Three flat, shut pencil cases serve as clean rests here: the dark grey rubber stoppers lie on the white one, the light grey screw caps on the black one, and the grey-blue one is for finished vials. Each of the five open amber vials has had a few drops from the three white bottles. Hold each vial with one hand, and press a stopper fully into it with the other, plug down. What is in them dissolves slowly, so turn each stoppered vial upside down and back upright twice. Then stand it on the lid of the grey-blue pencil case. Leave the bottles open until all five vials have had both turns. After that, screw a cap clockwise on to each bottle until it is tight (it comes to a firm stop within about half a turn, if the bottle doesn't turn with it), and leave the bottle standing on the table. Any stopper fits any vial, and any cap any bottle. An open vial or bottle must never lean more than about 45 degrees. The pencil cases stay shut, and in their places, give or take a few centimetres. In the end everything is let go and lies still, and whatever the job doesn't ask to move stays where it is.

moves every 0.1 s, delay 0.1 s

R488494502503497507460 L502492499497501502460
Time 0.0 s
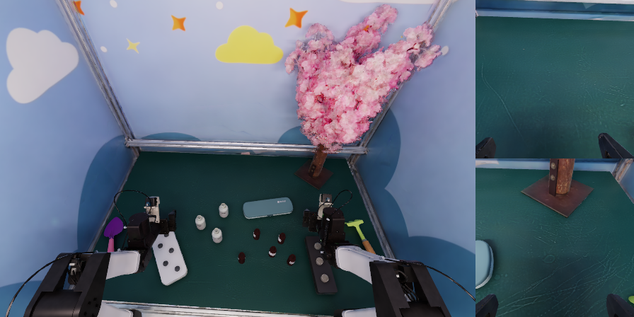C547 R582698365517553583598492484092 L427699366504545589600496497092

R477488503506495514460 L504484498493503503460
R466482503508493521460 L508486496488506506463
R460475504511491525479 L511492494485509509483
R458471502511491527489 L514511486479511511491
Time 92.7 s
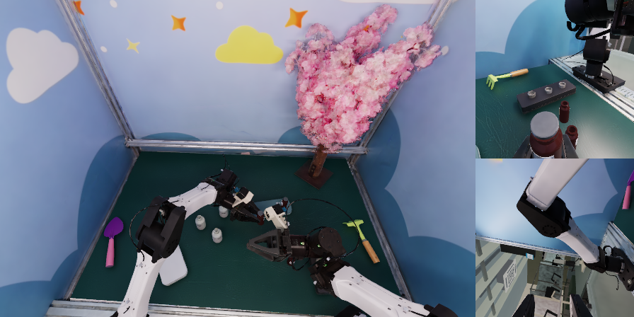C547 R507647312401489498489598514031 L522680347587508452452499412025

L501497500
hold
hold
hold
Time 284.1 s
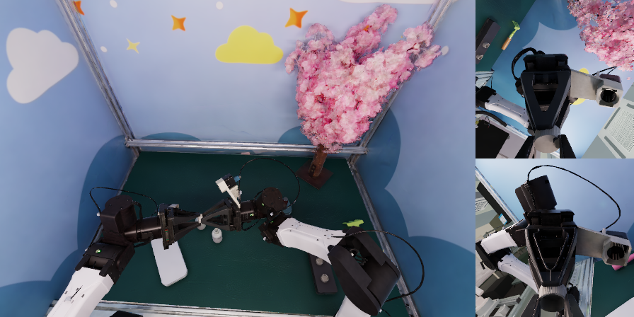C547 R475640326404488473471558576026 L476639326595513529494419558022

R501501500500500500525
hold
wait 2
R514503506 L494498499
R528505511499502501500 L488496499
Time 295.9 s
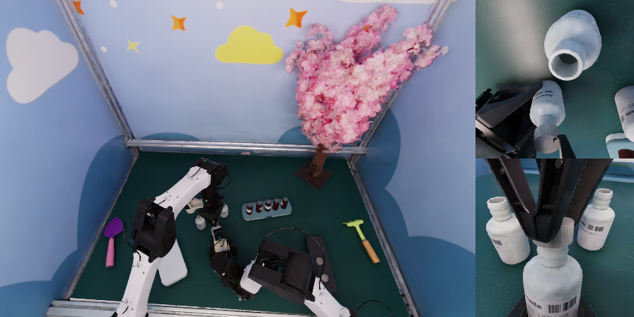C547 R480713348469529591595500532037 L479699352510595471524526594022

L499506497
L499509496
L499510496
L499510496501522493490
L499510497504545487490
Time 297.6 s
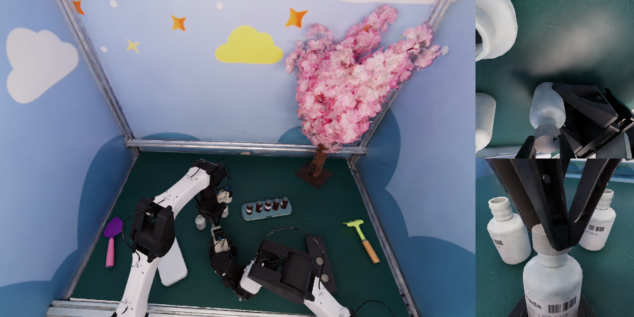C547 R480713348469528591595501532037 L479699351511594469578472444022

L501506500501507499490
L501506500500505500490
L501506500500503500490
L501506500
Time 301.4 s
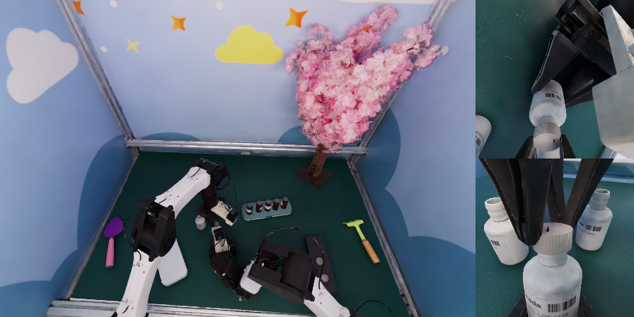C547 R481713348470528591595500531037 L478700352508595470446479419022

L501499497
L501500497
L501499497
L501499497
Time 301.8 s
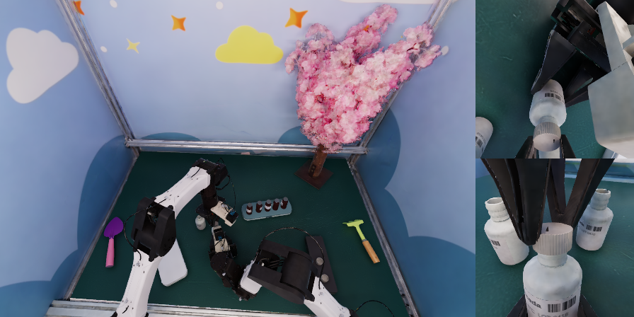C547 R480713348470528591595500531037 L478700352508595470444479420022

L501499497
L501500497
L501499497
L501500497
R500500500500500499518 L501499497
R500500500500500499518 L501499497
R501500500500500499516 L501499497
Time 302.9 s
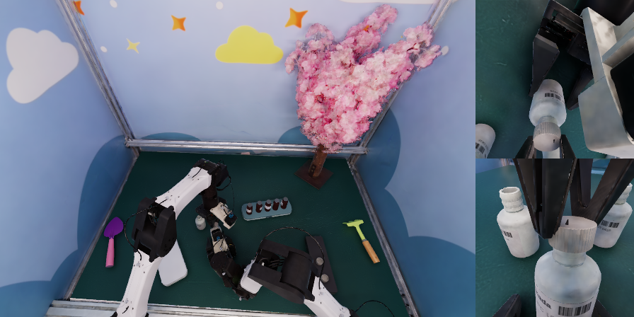C547 R478715347464531588593500538054 L478700351506595469435481426022

R516480485502506501500 L501500500499489502490
R522472476502506501500 L501500500499489502490
R522463472503506502500 L500499500499489502490
R520462478504507504500 L500499500499489502490
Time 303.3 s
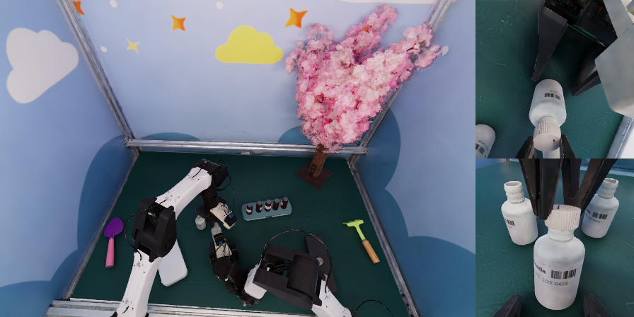C547 R482712341465533588592498538054 L478700351506595469435481426022

R529465486504507503500 L500490499499489502490
R538471491503508502500 L499481498500489502490
R543473493502507502500 L499474496500488502490
R544472497503507502500 L495468487504488503490
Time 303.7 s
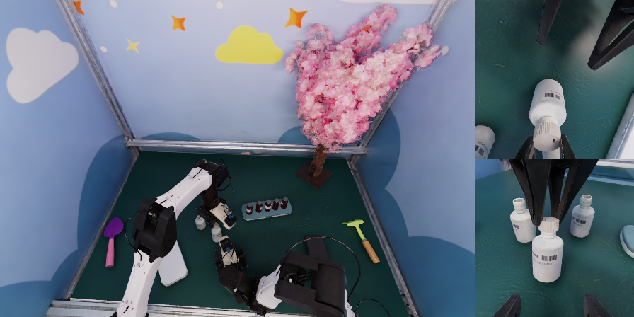C547 R489704334465532588593499538054 L478700350505595469434480427022

R544474501503506501500 L492462479508488503490
R544478504503506500500 L490457474512487502490
R538485510502506496500 L490458474517486500490
R531491513500504492500 L489464475520485499490
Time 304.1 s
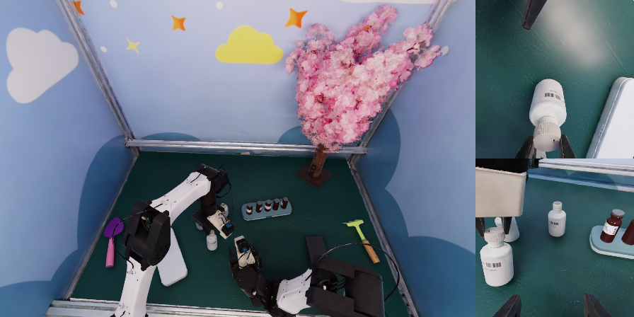C547 R502698332467532589594499535054 L475697341499595470433477429022

R526497515499503489500 L486471473521485499490
R519499510500502490500 L493475488518484498490
R518504511499502487500 L493482491518484497490
R519507514497502485500 L491489489518483496490
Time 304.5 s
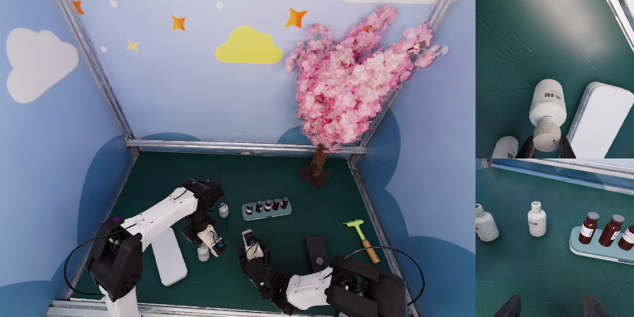C547 R509697336471536589594493534054 L469693330497598482432485428022

R521506518497502484500 L486493478517483496490
R525504522495502481500 L490498483518484495490
R526504523494501479500 L494505491518484493490
R532505523491500477500 L500503502515484493490
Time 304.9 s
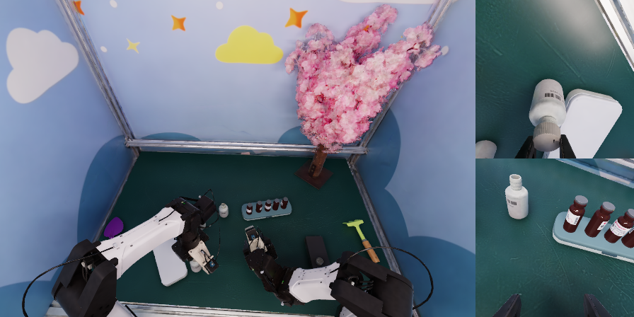C547 R516702341479547586592479533054 L463697319496599491432490427022

R536508520489499476500 L505495511512483493490
R500500500500500500500 L500500500500500500490
R500500500500500500500 L500500500500500500490
R495497498502500502500
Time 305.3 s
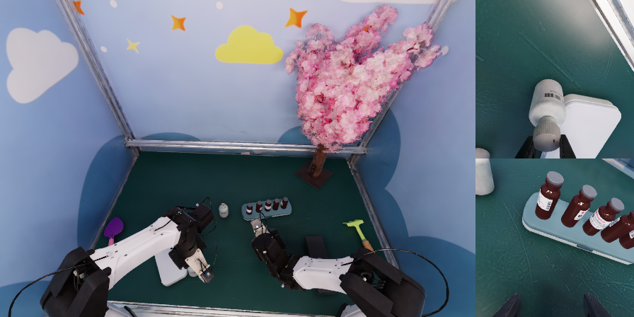C547 R522705344485557581588470537054 L461700317494600493427491433022

R505495507502503501500 L500500500500494500490
R505495507503504500500 L500500500500491499490
R503494505503503500500 L500500500500489499490
R503494505503503500500 L500500500500489499490
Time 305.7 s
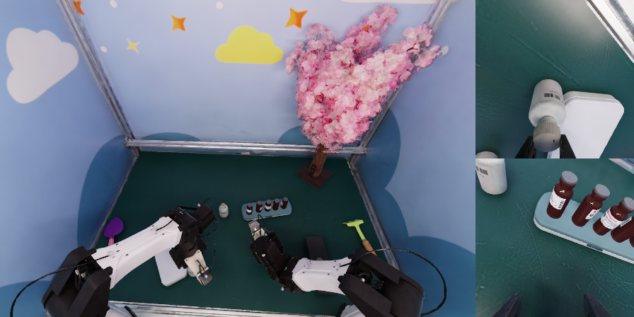C547 R523705344485558580588471537054 L461700317493600494423491437022

R503494505503503500500 L500500500500488499490
R510485507501503497484 L500497500500488499490
R517477509498502493484 L500495500500488499490
R528480511494501487491 L501494501501488498490
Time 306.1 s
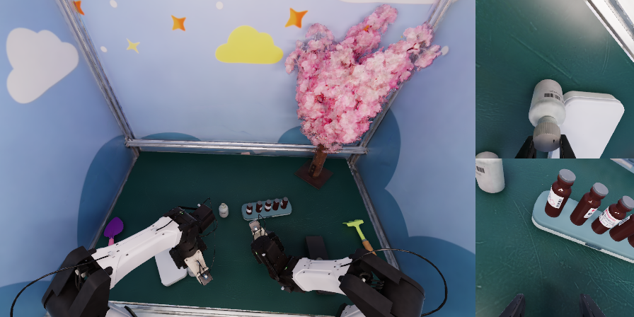C547 R524704345487559580588470536043 L461700317493600494423491437022

R534490510489499483500 L502493502501488497490
R542508503483496479500 L503493503502487495490
R546518496479494478500 L505493504503487494490
R531513492483494484500 L505493504503487494490
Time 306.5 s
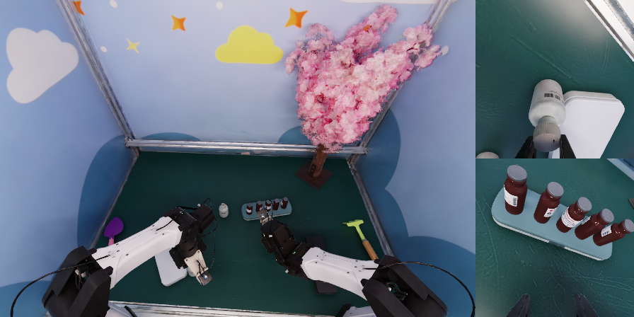C547 R536701350499567575585462536038 L461700317493600494422491438022

R528507489483493487500 L506493504504487493490
R529505488482492488500 L507493506505487492490
R525502490485493491500 L507493506505487492490
R529502486483494491500 L507493506505487491490
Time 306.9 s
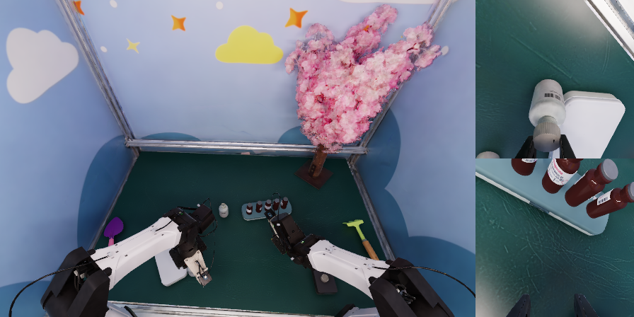C547 R548704348507578562579458545038 L461700317494600494422491438022

R531502481480493492500 L508494506505487491490
R525500483483493494500 L508494506505487491490
R528498479481494495500 L508494506504487492490
R528497473478492496500 L509495507503487492490
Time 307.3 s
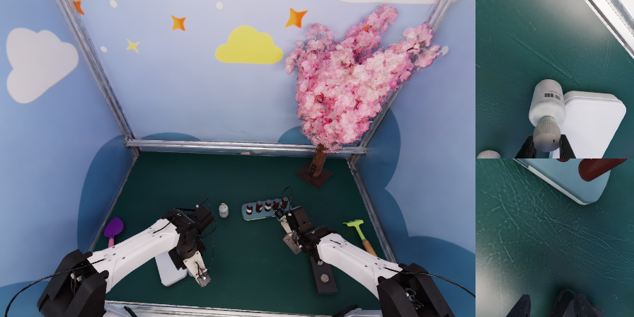C547 R558705344512587548575460553038 L461700317495600496422493438022

R522496475481493498500 L509495507503487492490
R524494470480494500500 L509497506503486493490
R522494464478493501500 L509497507502486493490
R518493467480493502500 L508498507502486493490
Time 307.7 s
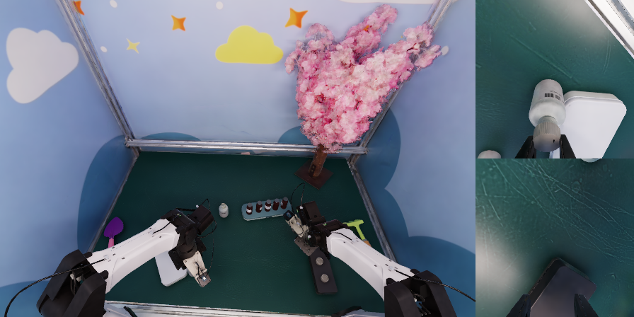C547 R567704339513594533573469561038 L461700317495600496421493439022

R516492467481494503500 L508499507502486493490
R511493467483493505500 L509499506502486493490
R509492469484494505500 L509500506501486494490
R507492472486495505500 L508500506501486494490
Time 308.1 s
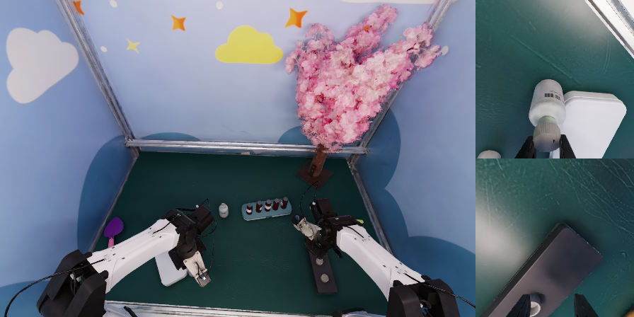C547 R573702331510598518573481566038 L461700317495600496421493439022

R502493478489495505500 L508500506501486494490
R500498482491496504500 L508500507501486494490
R499501484493496504500 L508500506501486494490
R499503486494497504500 L508500506501486494490
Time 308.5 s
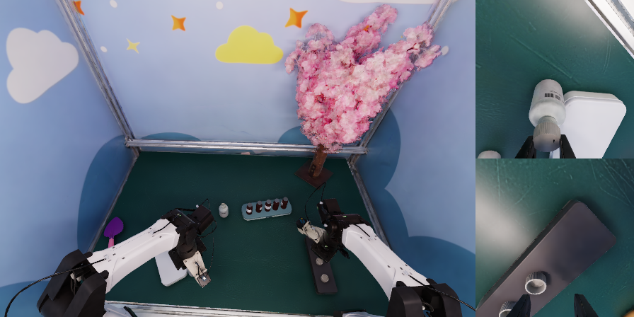C547 R575702327507599510572489569038 L461700317495600496421493439022

R499505486494498504500 L509500506502486494490
R499507484493498503500 L508500506502486494490
R499509483493498503500 L508500507501486494490
R499507485493498503500 L508500507501486494490
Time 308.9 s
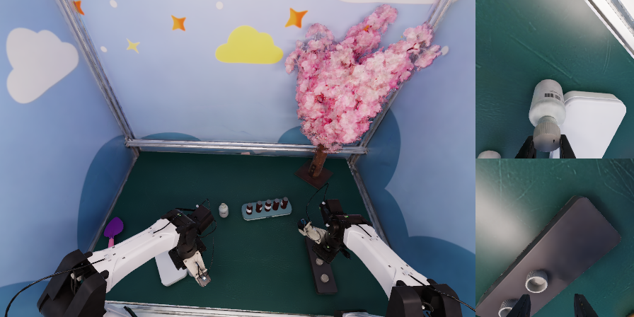C547 R576703326505600508571491569038 L461700317494600496421493439022

R498506487494498503500 L508500507502486494490
R497504489495498503500 L508500506502486494490
R496504489495498502500 L508500506502486494490
R497504489495498502500 L508500506502486494490
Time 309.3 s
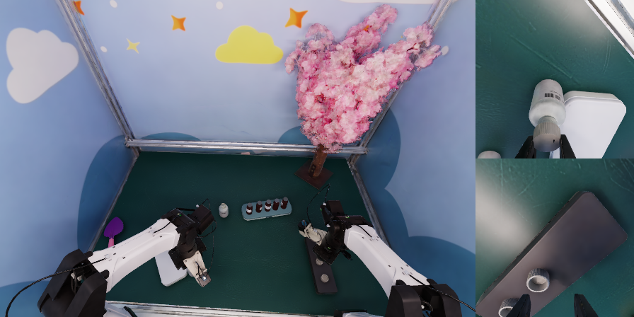C547 R576703325504600507571492570038 L461700317494600496421493439022

R497504489495499502500 L508500506502486494490
R497503490495499502500 L507500507502486494490
R498502492496499501500 L507500506502486494490
R499501494 L507500507502486494490
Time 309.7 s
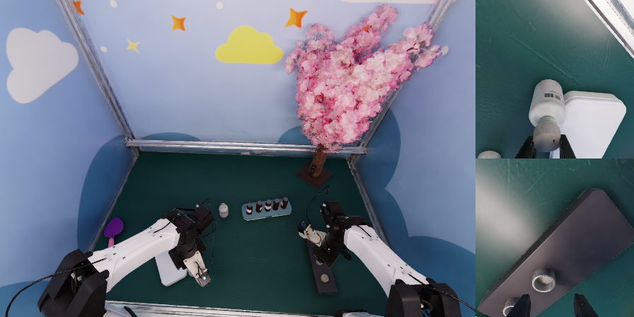C547 R576704323503600504571495571038 L461700317494600496421493439022

R500501497 L508500506502486494490
L508500506502486494490
L508500506502486494490
L507500506502486494490
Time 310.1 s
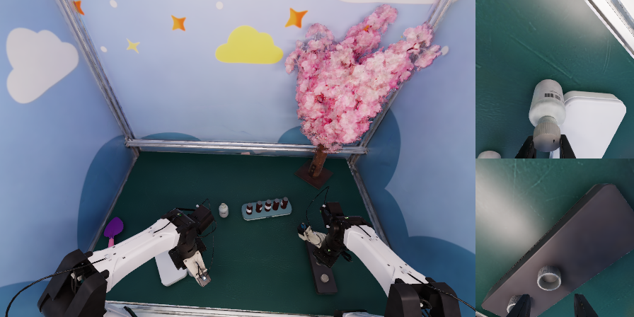C547 R575704322502600502570497571038 L461700317494600496421493439022

L507500506502486494490
R499505499 L505500504502485494521
R498511498499500500500 L502500501502485493521
R499516499499500501500 L502495501502485493518
R499516503499500501500 L505484504503485493500
R499511506 L507480507504485492500
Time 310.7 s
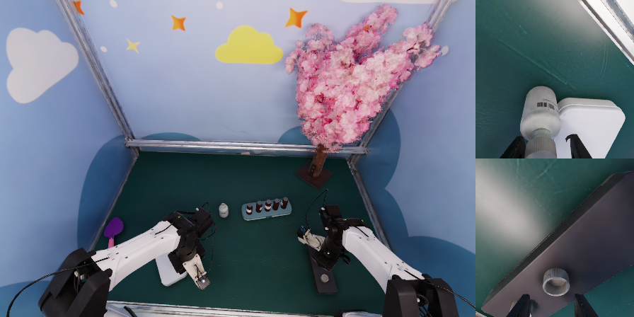C547 R575708320502600498570500571038 L460703315493600494422491439041

R498506508 L507476507504486493500
R499502507503500501500 L507474507504486493500
R499501506503500501500 L506471507504486493500
R499501505 L505472505504485493500
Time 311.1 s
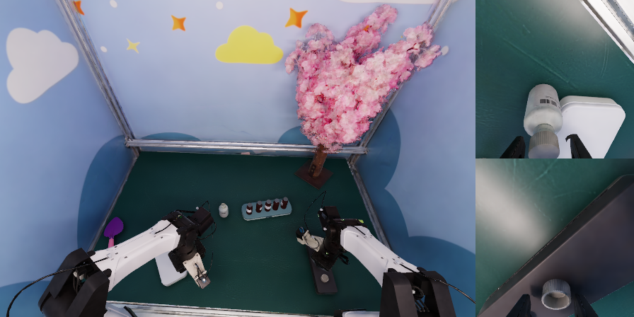C547 R575710320501600498570500571038 L460701316494600494422492439041

R500500504 L505471504504485493500
R500500504 L505471504504485493500
R500500502 L505473505504463494500
L505476504505441495500
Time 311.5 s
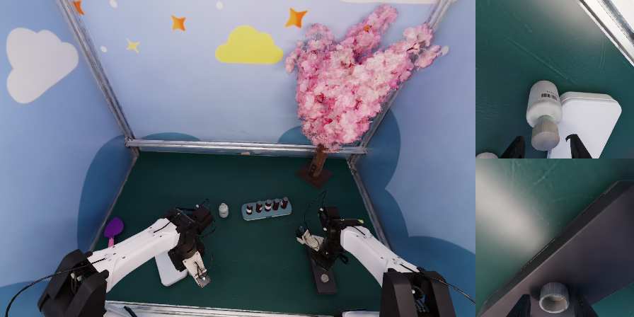C547 R575710321501600500570500572038 L460699316494600494422491437041

L504478504505422495500
L504479504506412496500
L504479504506407496500
L504480504506402496500
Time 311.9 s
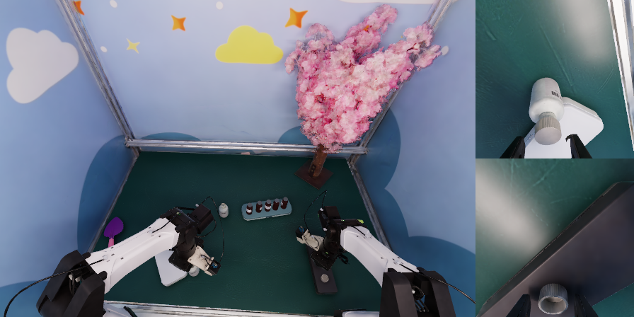C547 R575710321501600500570499572038 L460699316494600494463492407041

L504481504506398497500
L504481504506393497500
L504482504506389497500
L504482505507384498500
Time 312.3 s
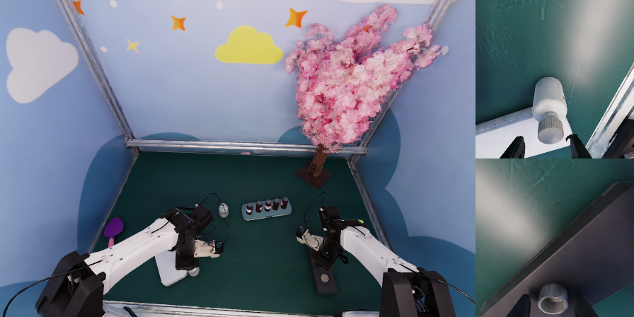C547 R575710321501600500570499572038 L461698316495600494524495403041

L504482505507379498500
L503482505507375499500
L503482505507393498500
L503482505507411498500
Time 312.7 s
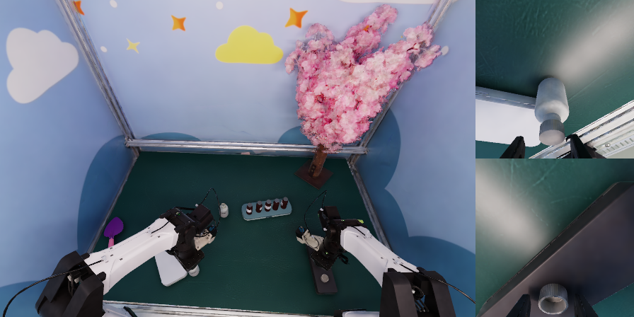C547 R575710321501600500570500572038 L461698316495600494577500436041

L503482505507429497500
L503482505507446496500
L504482505506462495500
L504482505506473495500
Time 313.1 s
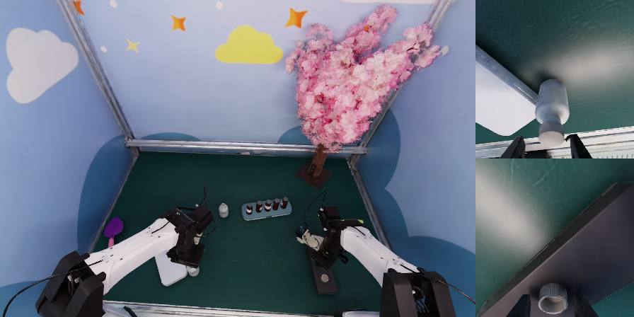C547 R575710321501600500570499572038 L461698316496600494598503482041

L504482505506479495500
L504482505506482495500
L503482505506483495500
L503483505505485495500
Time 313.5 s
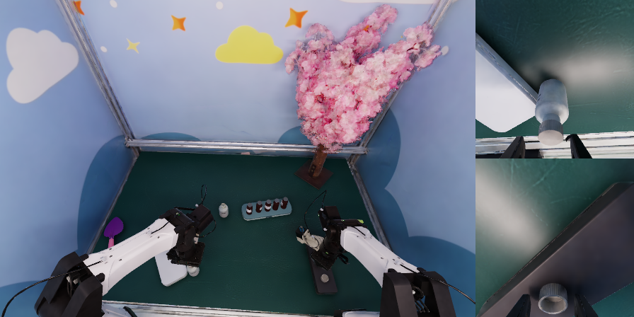C547 R575710321501600500570499572038 L461697316496600495599503488041

L503487505504487496500
L502494504502490498500
L500499502500492499500
L499500501500494500500
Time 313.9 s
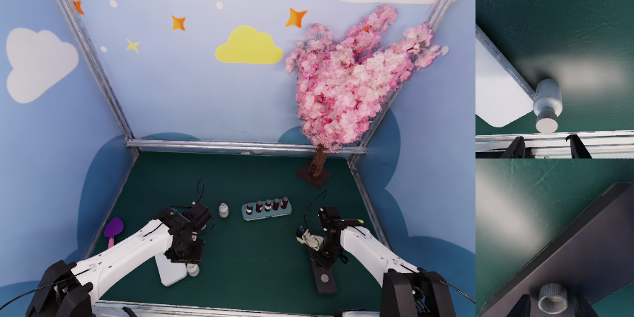C547 R575710321501600500570499572038 L462694317500600499600500496041

L499500501500496500500
hold
hold
hold
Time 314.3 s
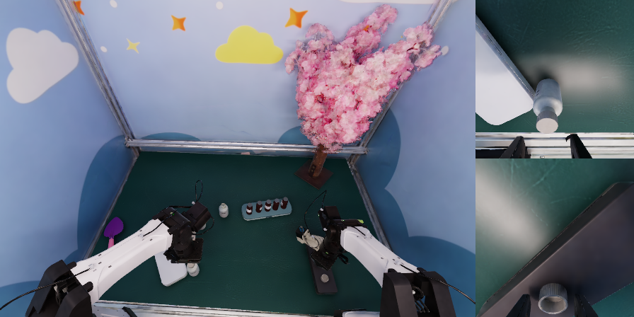C547 R575710321501600500570499572038 L462694317501600499600499501041

hold
R500500500500500500462
R500500500500500500462
R500500500500500500480
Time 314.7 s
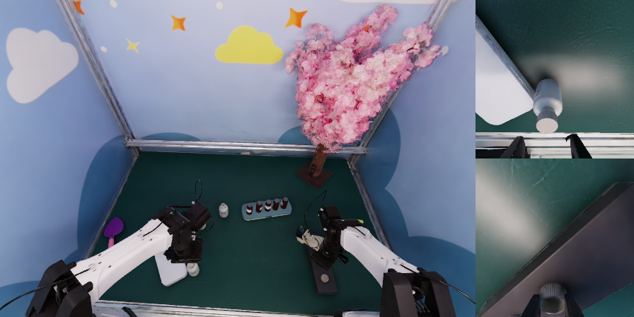C547 R575710321501600500570499572021 L462694317501600499600499501041

R500500500500500500479
R500500500500500500479
R499491502 L504498504501495494500
R498481504501501501490 L508496507503489489500
R490478515506503504490 L512493510505484484500
R482479527510505507490 L515491512506482482500
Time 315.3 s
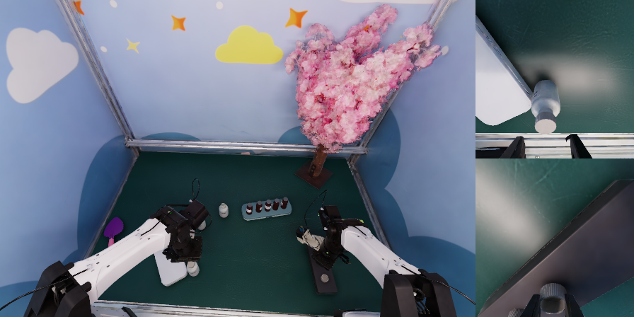C547 R574707322500600501570499571022 L463692319508600501599492508041

R474486534512508511490 L515492510504482481500
R468491540514508513490 L515494510503482482500
R471493538513508512490 L513496508502486485500
R468492541514508514490 L512494508502486484500
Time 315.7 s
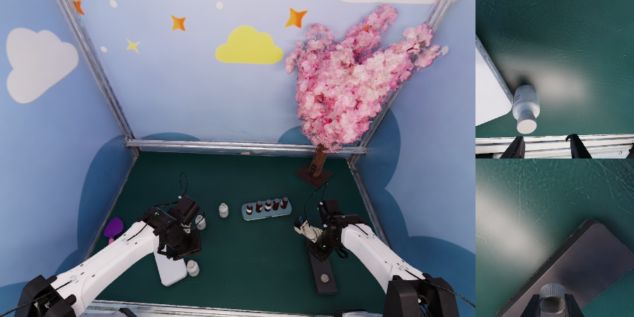C547 R569704329493599510575499567022 L465689321522597507595477523041

R466489544515508515490 L512492510502486483500
R468489542514507514490 L511493509502488485500
R465486543514506516490 L512491509503488484500
R462483544514506518490 L512490509502488483500
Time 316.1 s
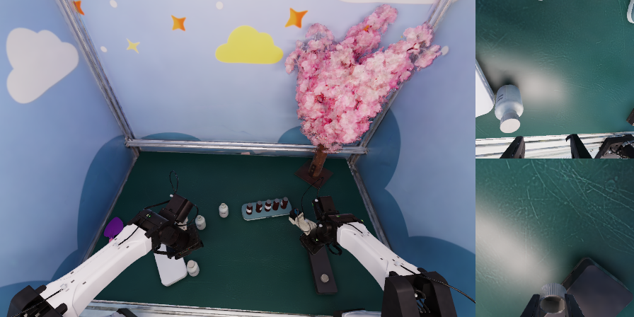C547 R562703337483596521579501561022 L468686324534593512587464535041

R464483540514505517490 L510490509502489484500
R461480540514505518490 L511487510502489483500
R459477540514504519490 L511486510503489482500
R462479536512503518490 L510487509502490483500
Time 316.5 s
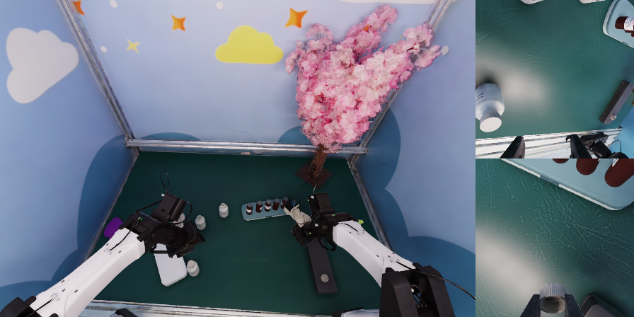C547 R553700345471590532581506558022 L470682326545587517576452544041

R460475536512503519490 L510484510503490482500
R457471536512502521490 L510481511503490481500
R459471533512502520490 L509483509502491482500
R455466533512501522490 L509477509503491480500
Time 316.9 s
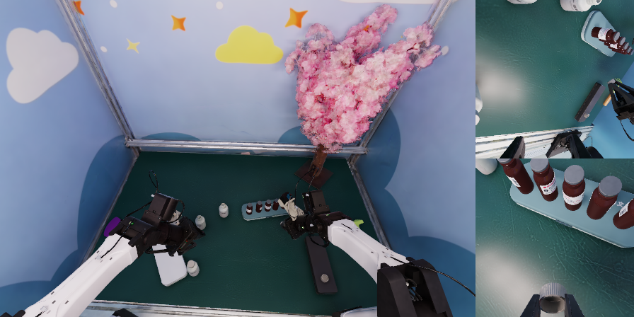C547 R543697351458582539581515556022 L471677328556579524562440551041

R451462532512500525490 L509474509503490477500
R445457530512498528490 L508468509503490474500
R442452527511496530490 L507464508504491472500
R441448523511494530490 L507460506504493471500
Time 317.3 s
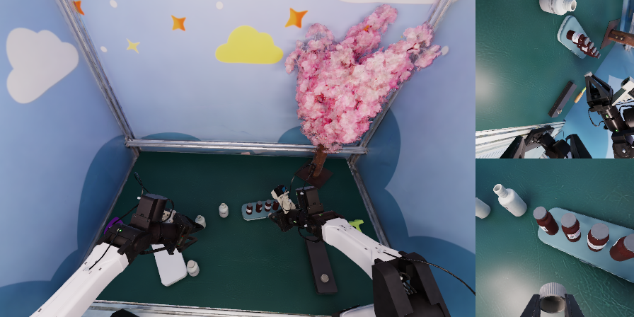C547 R529689357441567544576530558022 L471668331569564534539428557041

R442444519510493531490 L506458503504495470500
R443443512509491530490 L505454499504497469500
R445442507508490530490 L503452496505499469500
R447442501508488530490 L502450490505502470500
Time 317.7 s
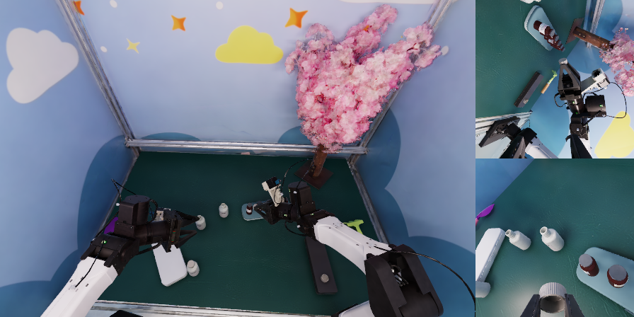C547 R514678360423548542562545564022 L470656331580543542512420558041

R449441496507486529490 L502449485505505470500
R454443491506485527490 L508456484503509474500
R457444487506484525490 L513464484501513479500
R467452490506487521490 L514475489500513485500
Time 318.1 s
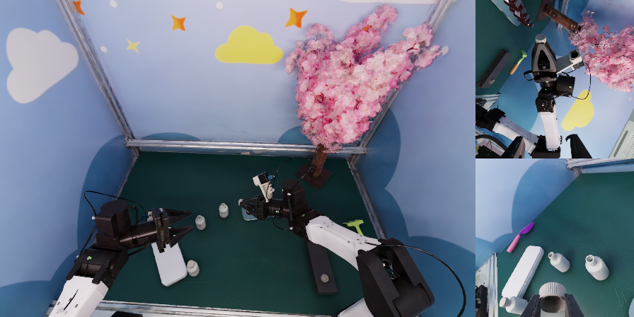C547 R501667356409527531542557571022 L470643327589520540493419558041

R469455486506486519490 L509485493501509490500
R470455482505485519490 L506492496502506494500
R474460484505487516490 L504497498502504497500
R475459479505485516490 L503499499502503498500
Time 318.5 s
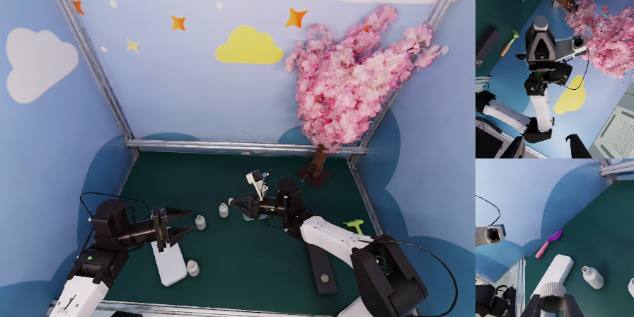C547 R494660352403515521526562574022 L472640326592515535490420559041

R476459476505483517490 L503500499502503498500
R479465479505486515490 L503500500502502499500
R480465474505484514490 L502500500502502499500
R481464469505482514490
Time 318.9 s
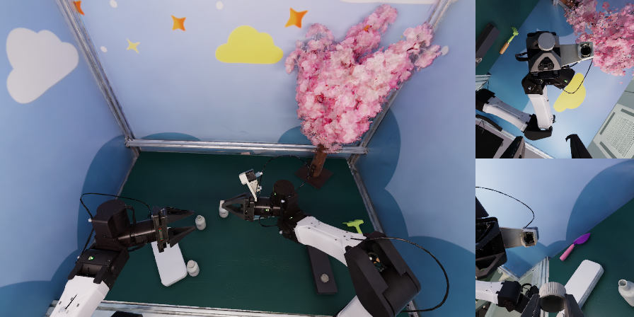C547 R488653345400504506507564576022 L472640326593513534490420559041

R484468474506484512490
R485472473506485511490
R488475474505486510490
R488477474505487509490
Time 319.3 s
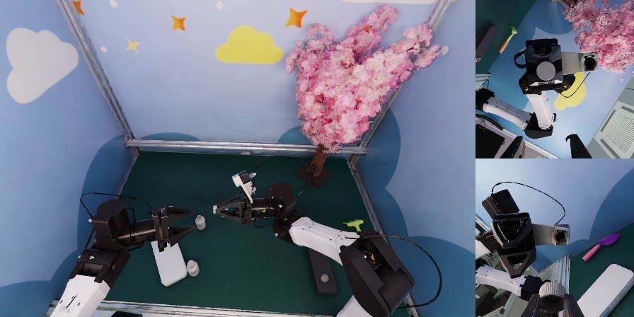C547 R483646335401495489488564576022 L472639326594512533490419558041

R490480480505489508490
R489482486505492507490
R488484490505495506490
R487486491504496506490
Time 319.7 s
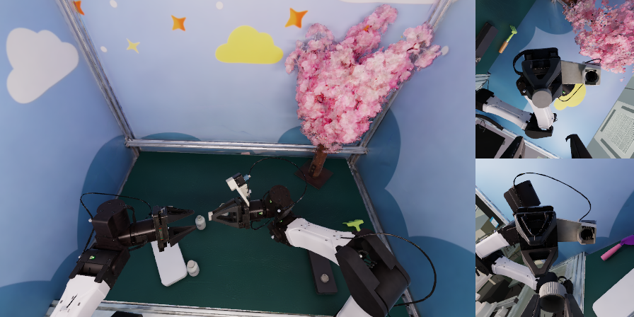C547 R481644330403492479479563575022 L472639326594512533490419558041

R487488492504497505490
R488489495504498505490
R488489495504498505490
R488489496504498505490
